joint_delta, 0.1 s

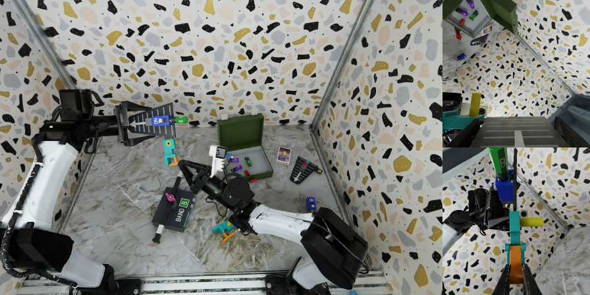R joints 49 86 41 61 -7 49, 276 47 337, 54 79 28, 69 -23 -68, 14. L joints -2 92 102 -47 57 -103, 378 152 410, 41 -86 -31, 72 10 68, 77. Camera -119 -55 884, 64 -2 -77, -3 -100 0

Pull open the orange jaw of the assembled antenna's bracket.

R434452571289328488493 L499500502499502504459
